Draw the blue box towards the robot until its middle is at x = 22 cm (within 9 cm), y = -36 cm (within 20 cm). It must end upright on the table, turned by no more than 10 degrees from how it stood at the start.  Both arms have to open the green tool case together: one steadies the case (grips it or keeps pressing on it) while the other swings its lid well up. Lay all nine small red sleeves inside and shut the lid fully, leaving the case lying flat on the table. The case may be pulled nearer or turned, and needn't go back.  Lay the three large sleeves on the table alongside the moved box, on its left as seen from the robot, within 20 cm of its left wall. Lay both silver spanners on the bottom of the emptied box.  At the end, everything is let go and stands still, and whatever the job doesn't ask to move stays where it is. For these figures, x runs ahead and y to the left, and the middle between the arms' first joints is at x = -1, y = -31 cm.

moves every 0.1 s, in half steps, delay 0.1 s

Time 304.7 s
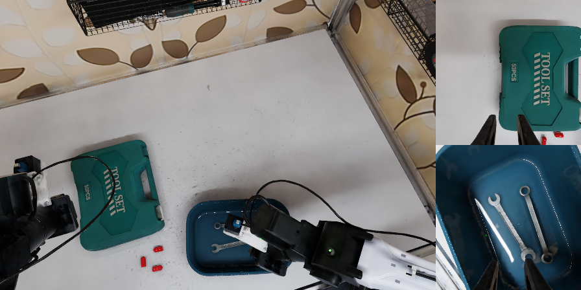C568 R521673259461592509545510589033 L422653278487590542596500529026

R536444519495602496505
R538444518497602497500
R541440517497602497500
R543438517498602499500
R545438518499602498505
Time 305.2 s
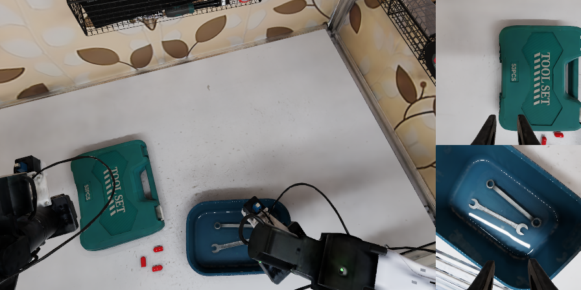C568 R527666259475595520582510557037 L422653278487590542596500529026

R548442515499602496505
R530442518501586498505
R513442521503572503500
R506454521507550504500
R505468518509532505500
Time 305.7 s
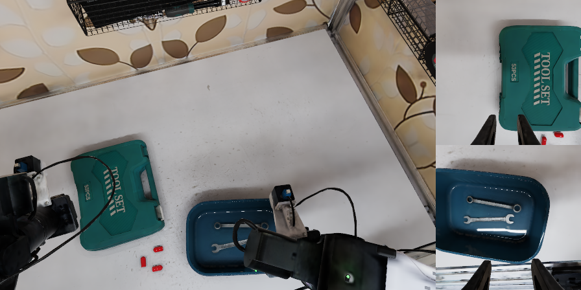C568 R530657259488596524599509512044 L422653278487590542596500529026

R508482515510520503500
R506484514510514501500
R502484515511510504500
R499482516511508504500
R497484516509506505500
